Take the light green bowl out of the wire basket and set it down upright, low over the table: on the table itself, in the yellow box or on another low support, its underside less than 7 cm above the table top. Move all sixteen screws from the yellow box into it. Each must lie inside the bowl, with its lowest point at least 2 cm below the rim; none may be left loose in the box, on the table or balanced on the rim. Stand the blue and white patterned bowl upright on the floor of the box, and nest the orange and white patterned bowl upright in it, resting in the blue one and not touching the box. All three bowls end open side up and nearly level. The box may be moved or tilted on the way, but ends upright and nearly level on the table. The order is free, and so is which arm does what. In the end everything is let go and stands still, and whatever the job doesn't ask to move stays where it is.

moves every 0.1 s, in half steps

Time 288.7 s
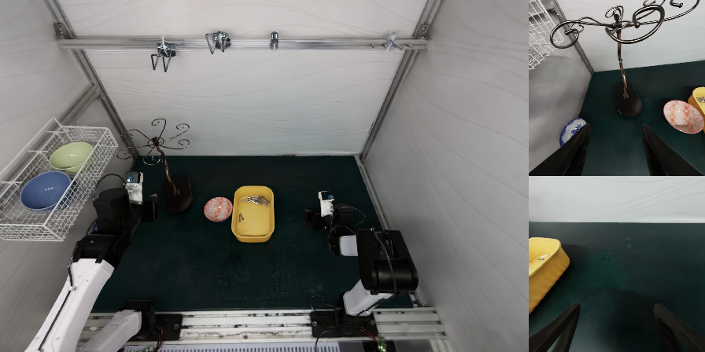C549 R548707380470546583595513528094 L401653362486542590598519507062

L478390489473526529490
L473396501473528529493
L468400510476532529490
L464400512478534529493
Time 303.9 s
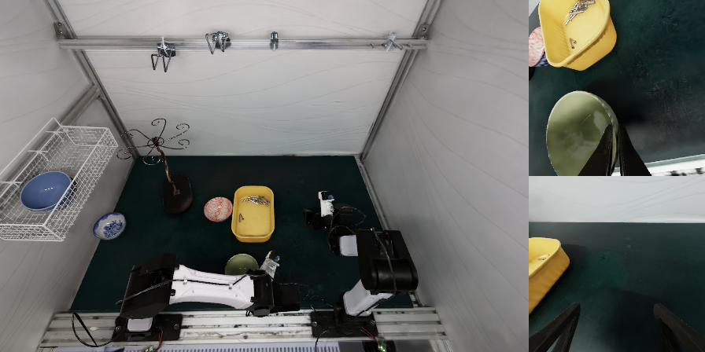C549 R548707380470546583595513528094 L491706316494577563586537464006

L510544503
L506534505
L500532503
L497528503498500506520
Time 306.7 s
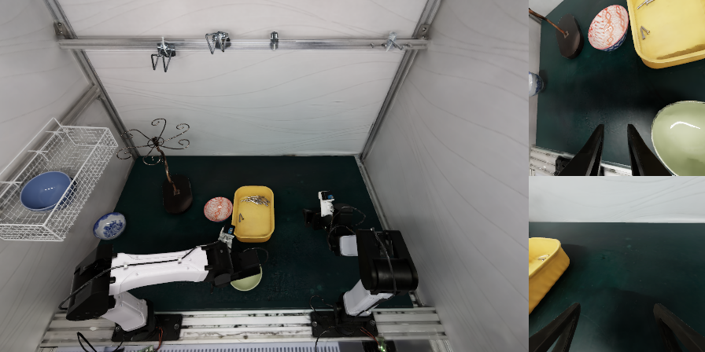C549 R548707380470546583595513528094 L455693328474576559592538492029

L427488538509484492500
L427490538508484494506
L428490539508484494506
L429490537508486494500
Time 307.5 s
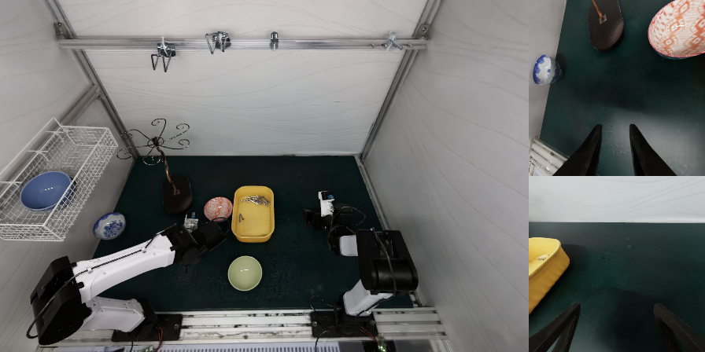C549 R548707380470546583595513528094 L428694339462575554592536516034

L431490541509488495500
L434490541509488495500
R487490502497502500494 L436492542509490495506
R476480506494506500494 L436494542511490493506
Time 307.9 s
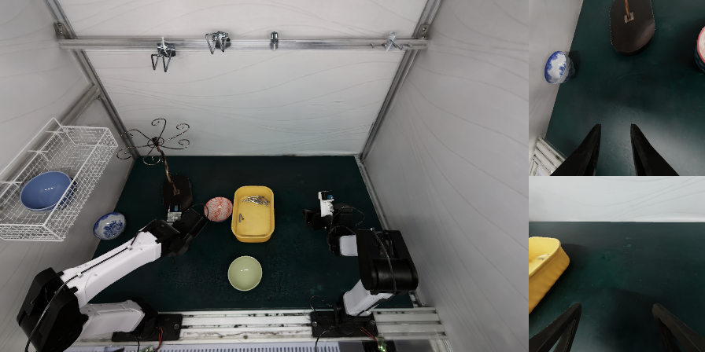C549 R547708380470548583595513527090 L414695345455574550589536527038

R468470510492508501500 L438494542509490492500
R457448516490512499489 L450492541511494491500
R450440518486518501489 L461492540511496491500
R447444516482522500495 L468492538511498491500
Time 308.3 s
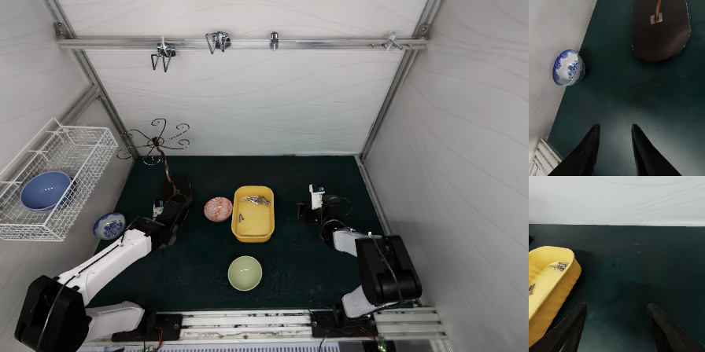C549 R537699383471550582596514526078 L402695349451574546587536535039

R445460509479526500488 L460492542511496491500
R448476503476528498488 L447494547512492492500
R450484500476528498494 L440498549511490493500
R448494500480530499488 L439498553511490493505
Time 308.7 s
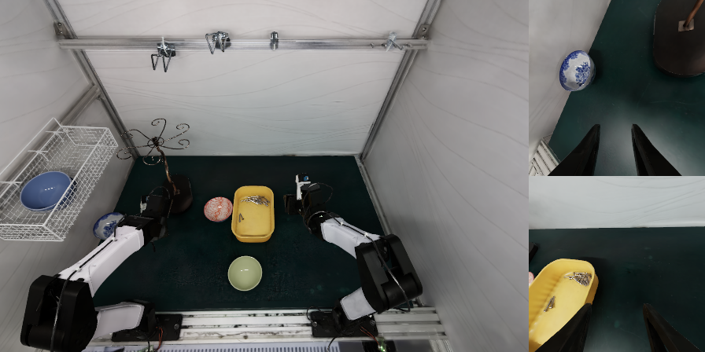C549 R524692385476556580597516518064 L390697353447574542583535544040

R445512500481530497488 L440494556512490492505
R442528498483530496494 L440488562516492493500
R452528498485526496493 L439478569519490493500
R462520502493526496493 L438474573521490494500
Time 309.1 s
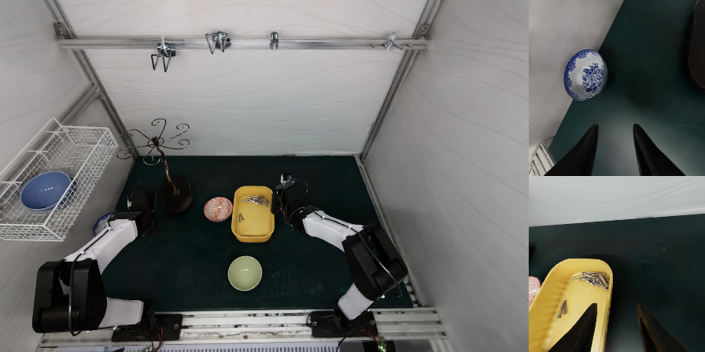C549 R511695385483562576598516509051 L378700357444575535579534552043

R472512502497524497500 L441472573521492497500
R483508504498520499500 L461472562521496497500
R496504505500514497500 L469474555518498497500
R508498506501512498500 L472472552518498497500
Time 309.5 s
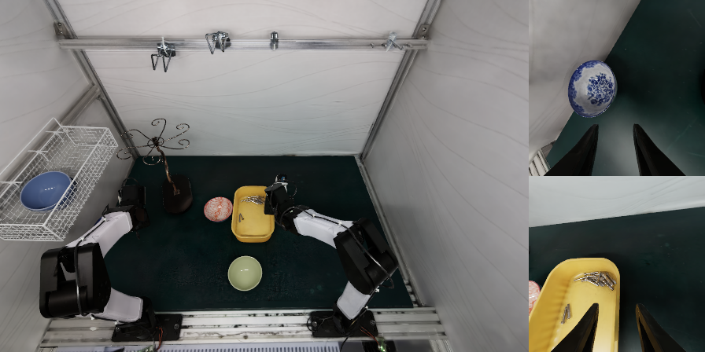C549 R507696384488563577599515503049 L370700361443575533575533557043

R508496506501510498500 L469472552518496497500
R506496505501508498500 L473474548518498497500
R503498505501506498500 L478474544517498499500
R502498504 L484474541517500499500
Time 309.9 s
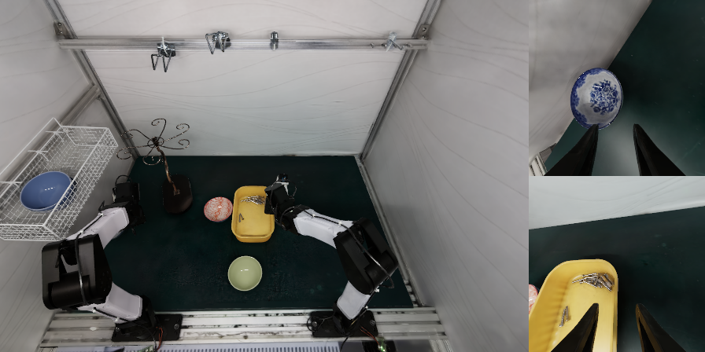C549 R508696385490563577599515501049 L365701364442575531573532560043

L485472542517500499500
L485472540517500499500
L485472540517500499500
L486474538517500499500
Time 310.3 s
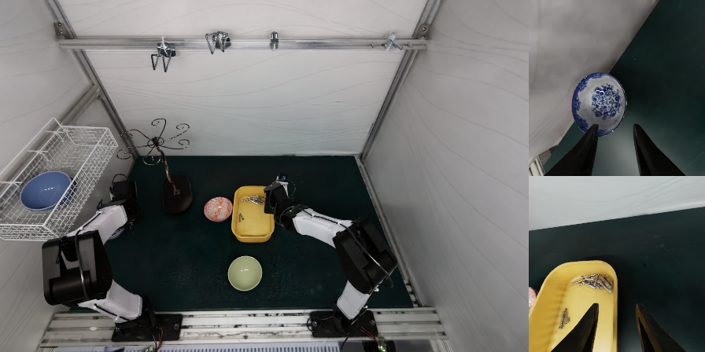C549 R508696385491563577599515499049 L363701365441575531572531562043

L492474538517502499500
L496474536516502500500
L500472534516502500500
L500472534516502500500
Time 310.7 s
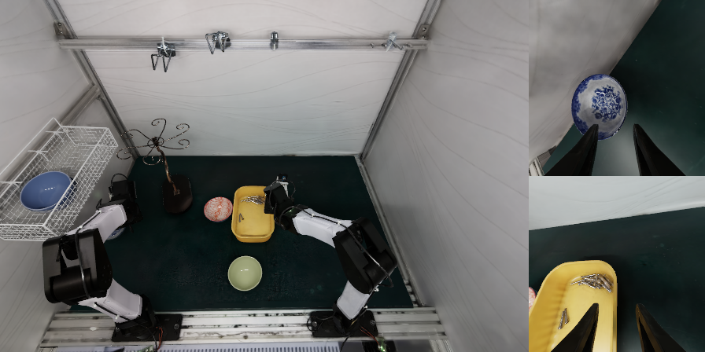C549 R508696385491563577599515499049 L362701365441575530572531562043

L500472534516504500500
L500472531514504499500
L501476527514504499500
L503484518508502499500
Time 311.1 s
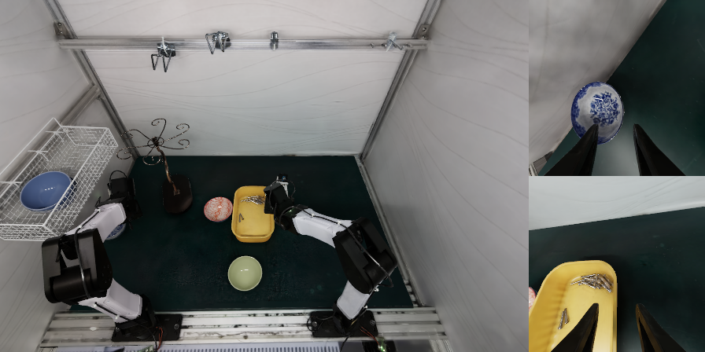C549 R508696385491563577599515499049 L362699369442573535572528563043

L501492508
L502494504
hold
hold
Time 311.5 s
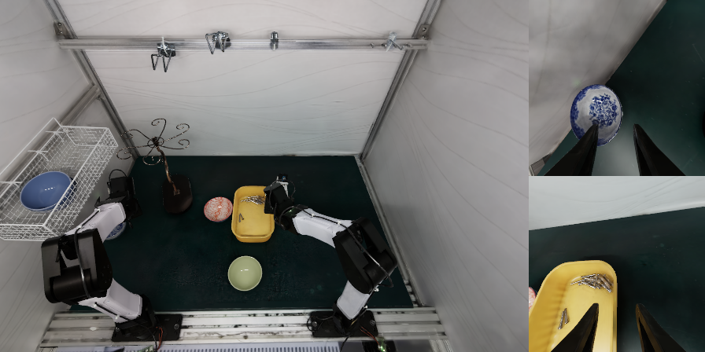C549 R508696385491563577599515499049 L362698370442573536573527563043

hold
R496510505
R493522512
R488536521
R484542528
R484534528
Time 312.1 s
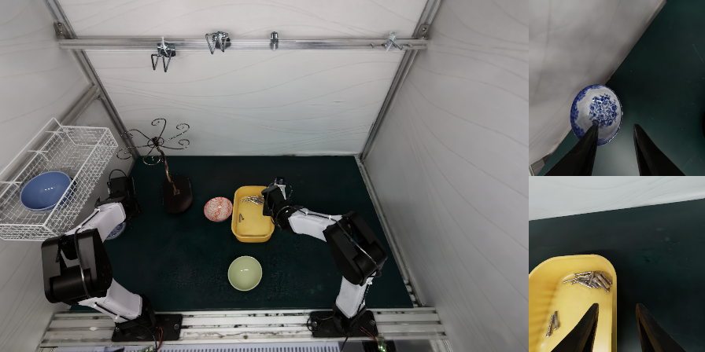C549 R507704387493566575599512499049 L362698370442573536573527563043

R487524528506500505500
R490512528508500506500
R491508526508500506500
R493502520506498505494
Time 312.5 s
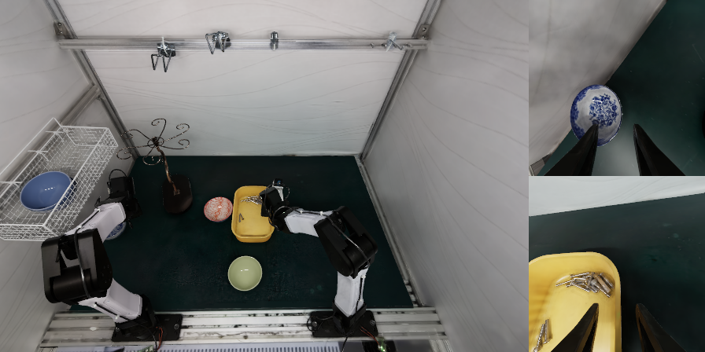C549 R505709389492565576599513499047 L362698370442573536573527563043

R494498516505498504494
R495492512505498504489
R497492510505498504492
R498496509505498504489
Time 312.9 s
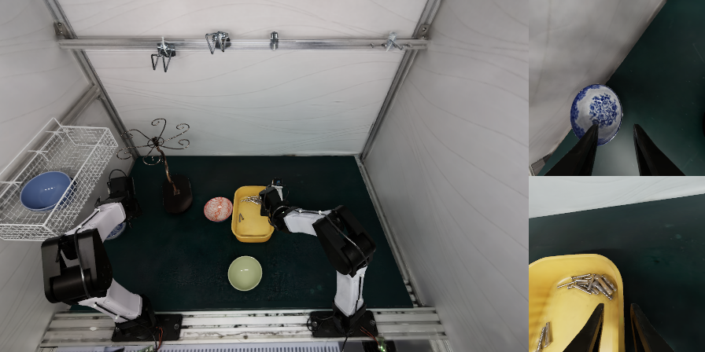C549 R505709390492564576599514499034 L362698369442573536573527563043

R499498507503498503492
R502500507502500501487
R505504504500500500491
R503504503501500498477
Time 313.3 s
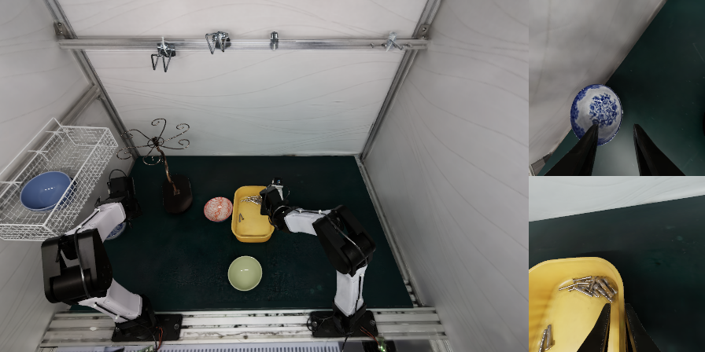C549 R505708391491563577599515499013 L362698369442573536573527563043

R500502500501500498481
R498502499500498500494
R498502499500500500495
R498502499500500500495
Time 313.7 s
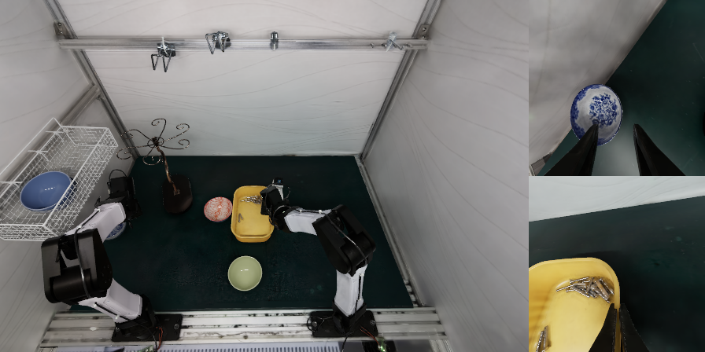C549 R505709391491563577599515499006 L362698369442573536573527563043

R496478499500496497495
R496456502498492496495
R492422504498482487495
R487390502496470483495
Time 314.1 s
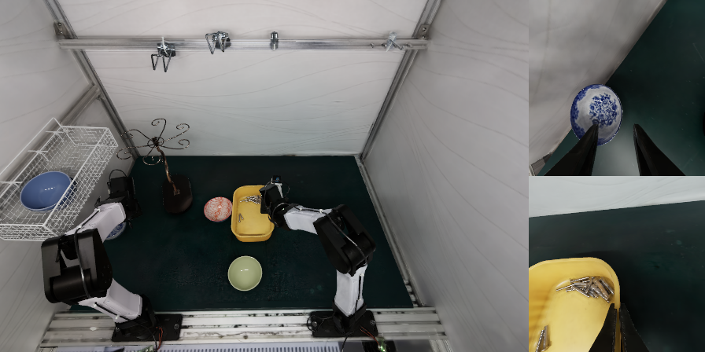C549 R504707392491566575599510504006 L362698369442573536573527563043

R486370498495460481495
R487358500498456480495
R484360500500456479495
R481372495500454479495
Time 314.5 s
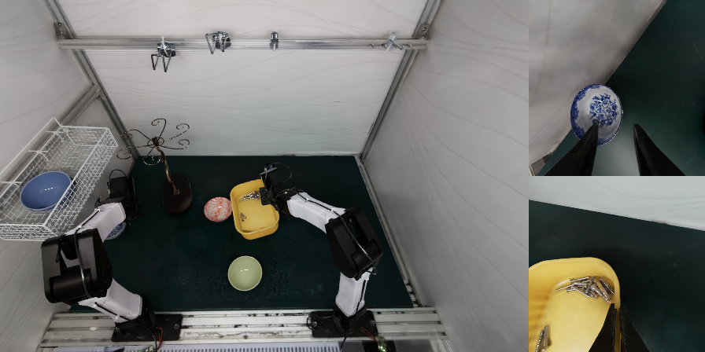C549 R502693393484571569597498524006 L362698369442573536573527563043

R474390484497452476495
R471402478495452478495
R465412476494452476495
R458424475494450476495
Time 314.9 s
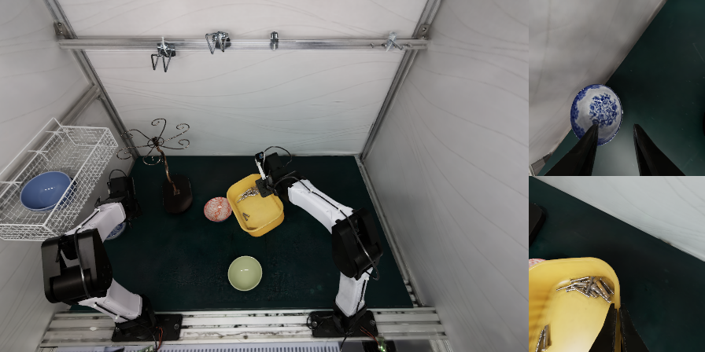C549 R499679393479574564588486545006 L362698369442573536573527563043

R454446474492450475495
R447464466488450474495
R443474460486450473495
R443468460486450473495
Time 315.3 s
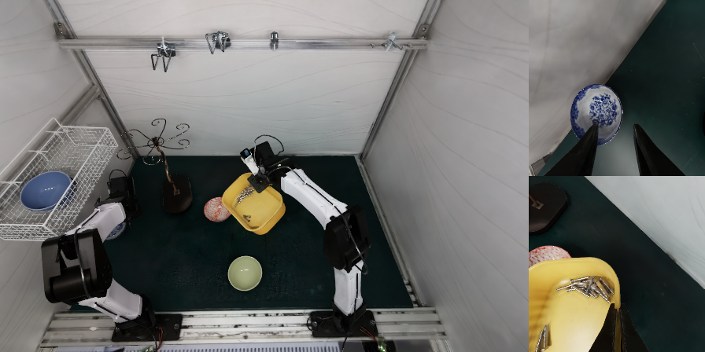C549 R491675392475580555572477565006 L362698369442573536573527563043

R445464459488450474495
R448462459488450474495
R456470453489450473495
R461476447490450471495
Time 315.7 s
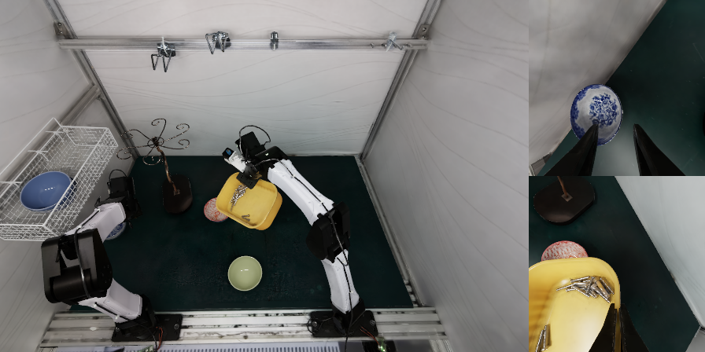C549 R481670391473584547551471581006 L362698369442573536573527563043

R472486434492452469495
R478490429493452468495
R485494427496452468495
R488492430499452467495
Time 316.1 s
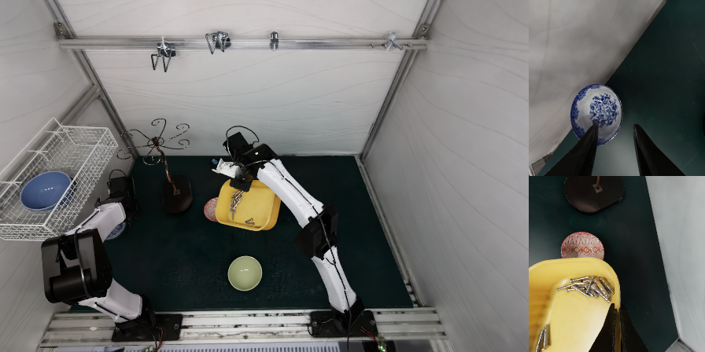C549 R475669384474588540526466591006 L362698369442573535573527563044

R491494433501454467495
R490494434503454466495
R493494434506454465495
R496496434506454465495
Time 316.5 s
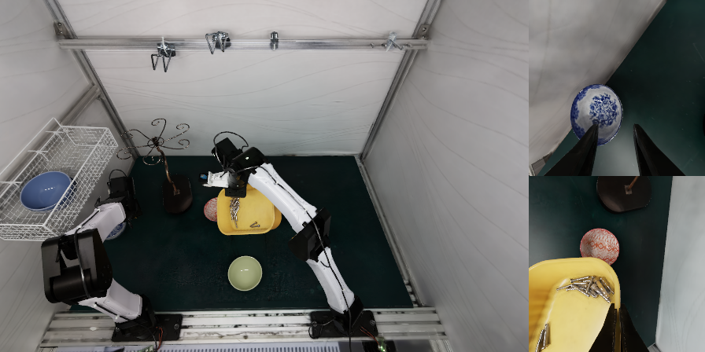C549 R471669376477590537498462592006 L362698369442573535573527563044

R504498430504454464495
R508498431504456464495
R511498431504456464495
R514500431507454464495
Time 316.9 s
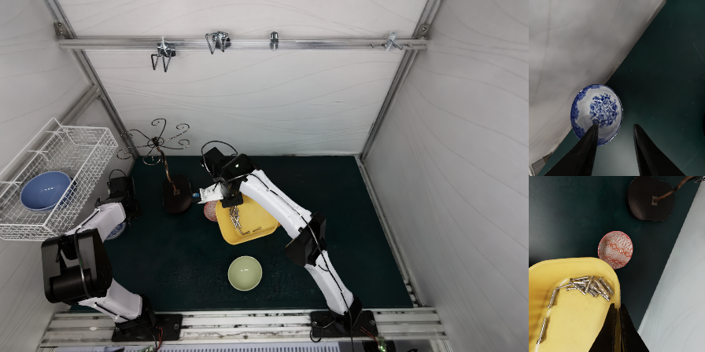C549 R467671368482592534471462588006 L362698369442573535573527563044

R518500429507454464495
R522488427508454465495
R524462434512456473495
R528446442514462480495
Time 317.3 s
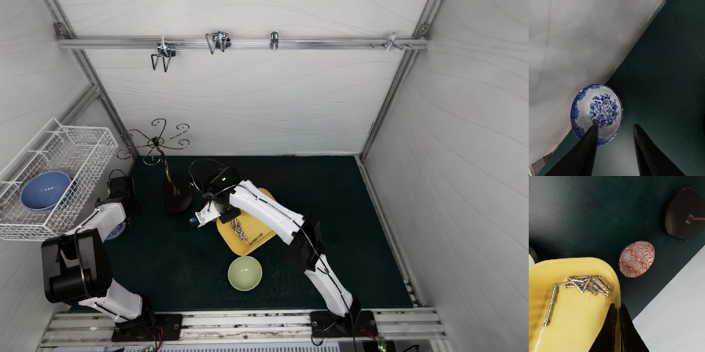C549 R466678359491595531445469578006 L362698369442573535573527563044

R533444449514468483495
R533448467512480489495
R532456472510482488495
R531460476509486489495
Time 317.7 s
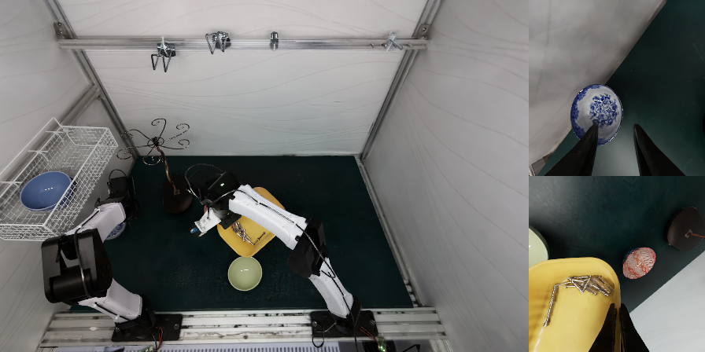C549 R466677355492594532435470570006 L362698369442573535573527563044

R532462472507484488495
R533460467507484488495
R533456467509484489495
R533456467509486489495
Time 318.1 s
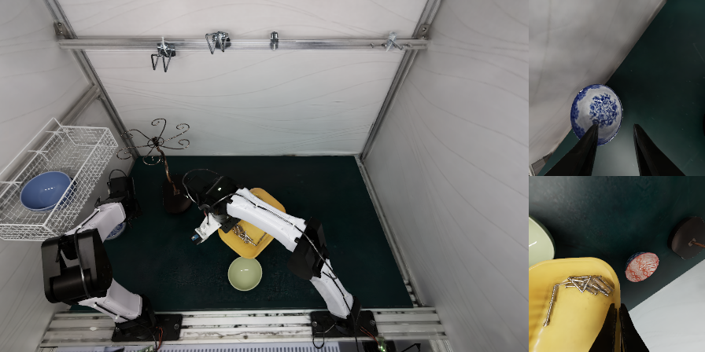C549 R466678352494594532428473564006 L362698369442573535573527563044

R532454475509490492495
R531454482508494494495
R534456487507496495495
R535456490507498495495
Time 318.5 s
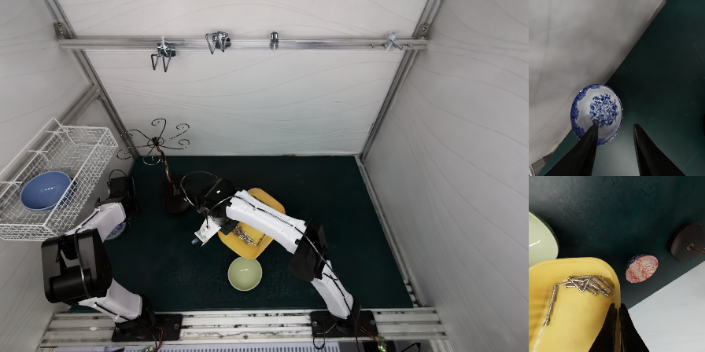C549 R466678351494594533426474561006 L362698369442573535573527563044

R536456488505498497495
R536454488505500497495
R533458489505500497495
R523472491
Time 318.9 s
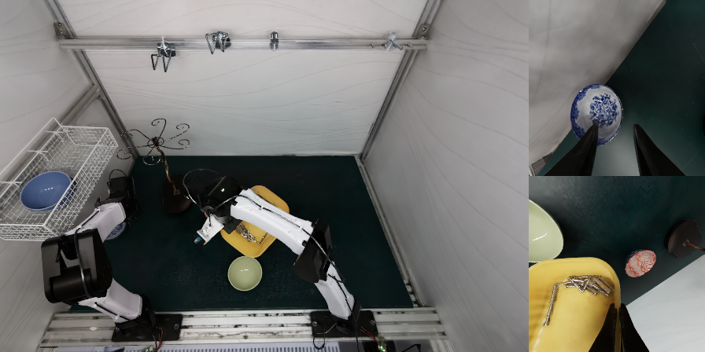C549 R469672350493593536426472560006 L362698369442573535573527563044

R514492493
R504506495
R498508499
R497508500
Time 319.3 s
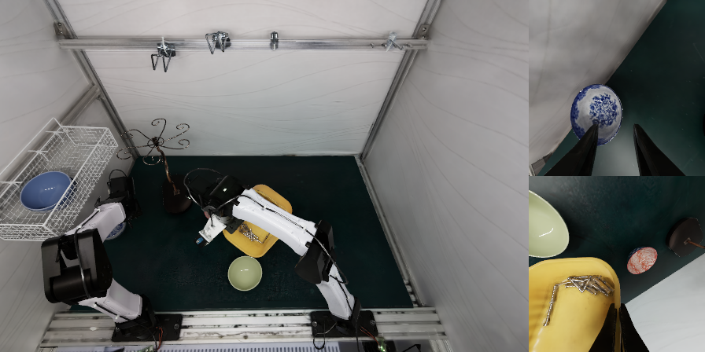C549 R470671349495593536425473560006 L362698369442573535573527563044

R496508502
R496508502
R496506502
R496506502
R496506502
R496506502
R496506502
R496506502
R496506502
R496506502
R496502502
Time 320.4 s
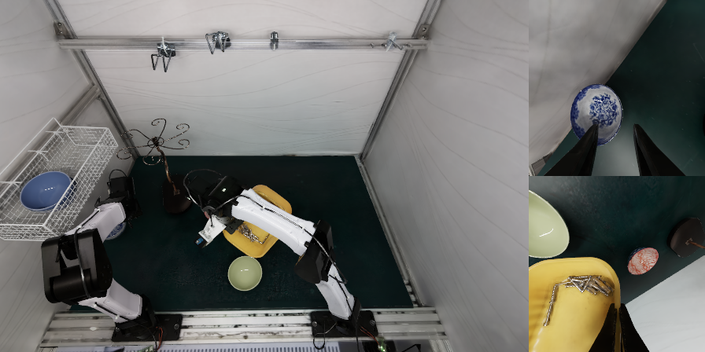C549 R470672349496593536425473560006 L362698369442573535573527563044

hold
hold
hold
hold
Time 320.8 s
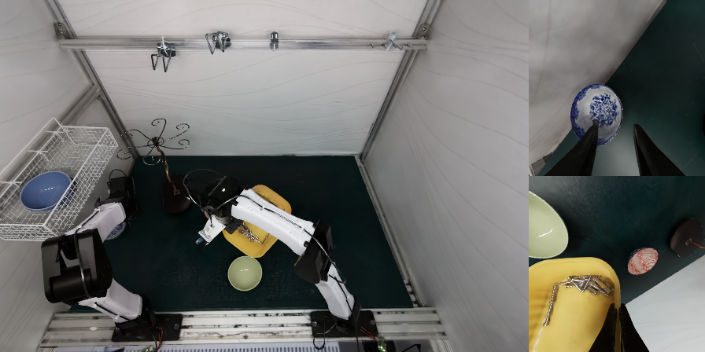C549 R470672349495593536425473560006 L362698369442573535573527563044

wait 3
R503480497505500507495
R504458493508500515495
R509448486517498527495
R515434479523498538495
R519424477530498549495
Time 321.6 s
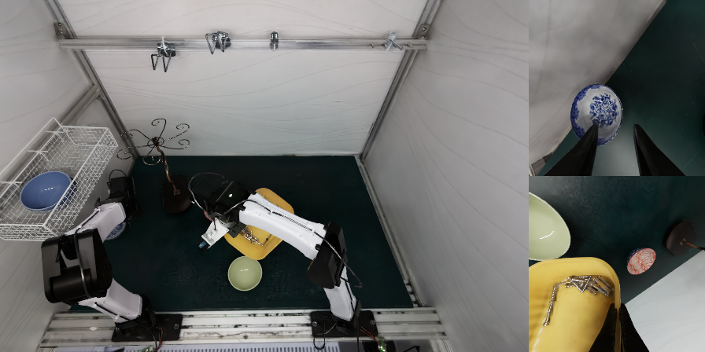C549 R472671346488591539426466558006 L362698369442573535573527563044

R509418484536498557495
R505428491535500561495
R502436494535500561495
R501442490536500559495
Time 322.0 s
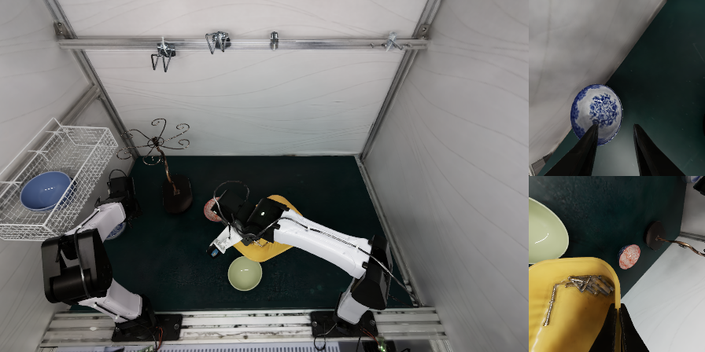C549 R478666342469581550435444551006 L362698369442573535573527563044

R496440483540500558495
R485452474542500546495
R478464474546504536495
R474476475548508524495
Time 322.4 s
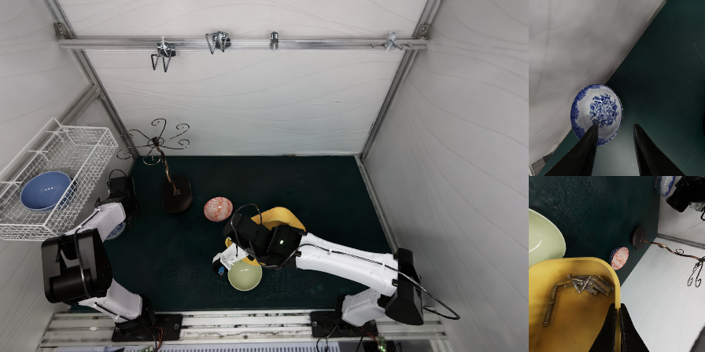C549 R478667334458568560440429537006 L362698369442573535573527563044

R478482476547512519495
R485472477547516516495
R491462479548518517495
R492460485544518516495
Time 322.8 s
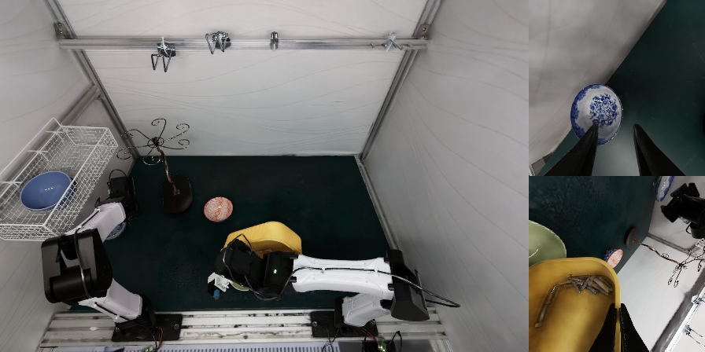C549 R474670326458555572439424522006 L362698369442573535573527563044

R496468489541518514495
R497476495536516510495
R497488495532512506495
R497494495530510502495
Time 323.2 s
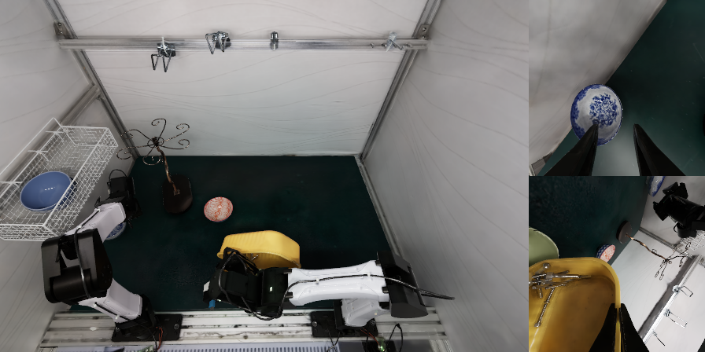C549 R472669322459544580439421512006 L362698369442573535573527563044

R496494492528508500495
R496496489530508499495
R496500489528508498495
R496502489528508495495
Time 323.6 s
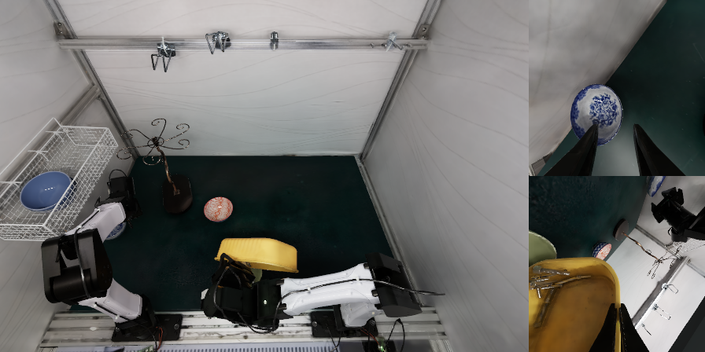C549 R470670318460536584436423503006 L362698369442573535573527563044

R498502490528508495495
R498502490528508495495
R501504490526510493495
R501504490526510493495
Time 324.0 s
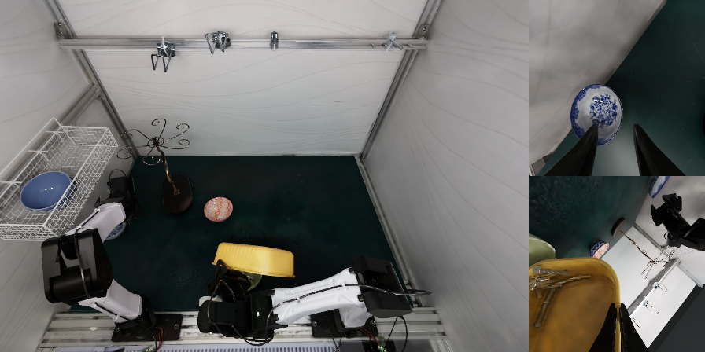C549 R467673314461529587432427495006 L362698369442573535573527563044

R501506490526510493495
R499504492526510493495
R502506491528510492495
R504508493526512491495
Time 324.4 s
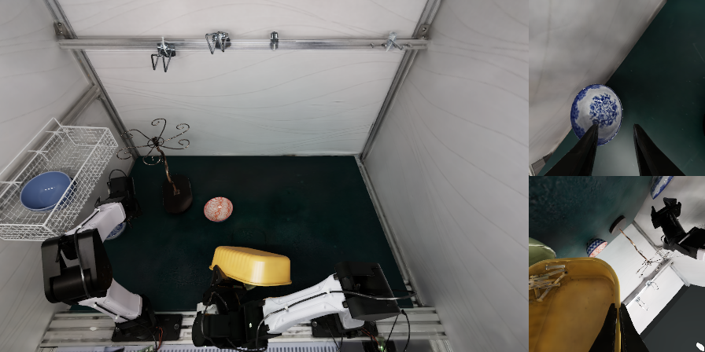C549 R465675311463522590429431488006 L362698369442573535573527563044

R504508493526512491495
R507502498521510494495
R507498498519510495495
R508496499518510494495
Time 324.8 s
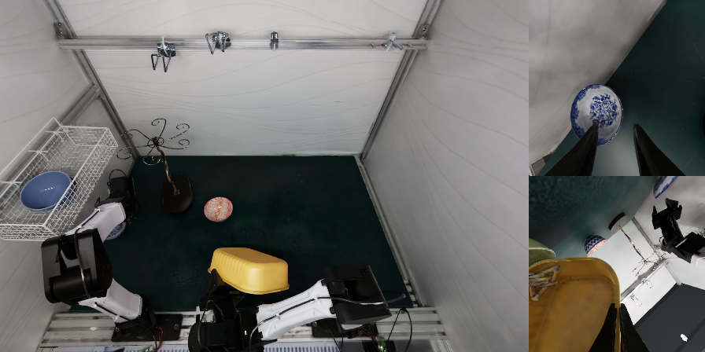C549 R463676309465516592426435484006 L362698369442573535573527563044

R510502498519510493495
R507506495518510491495
R505506494516510493495
R505508494518510491495
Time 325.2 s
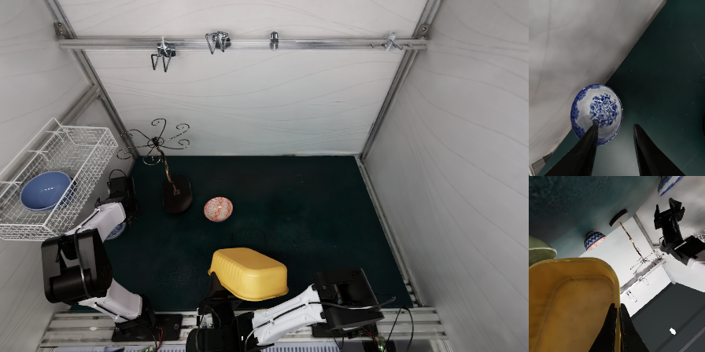C549 R463678308468512594422440481006 L362698369442573535573527563044

R504502498514508496495
R507494501510506501495
R510492503506506502495
R515496504506506500495
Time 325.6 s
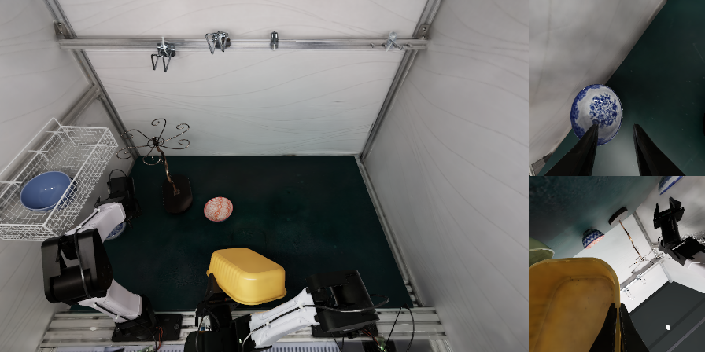C549 R462678307469509595422441480006 L362698369442573535573527563044

R515500504506506500495
R515500504506506500495
R513502503
R509502502
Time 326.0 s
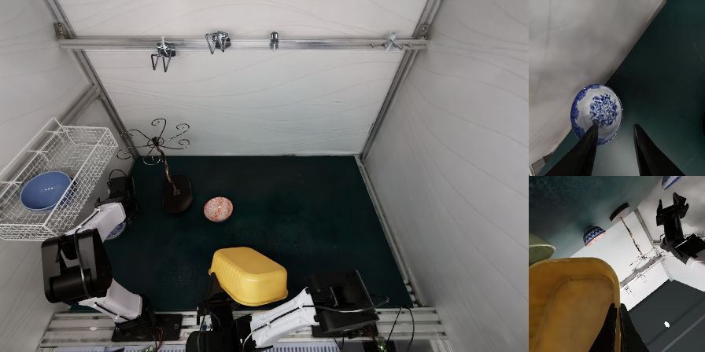C549 R463678308471507595421442480006 L362698369442573535573527563044

hold
hold
hold
hold
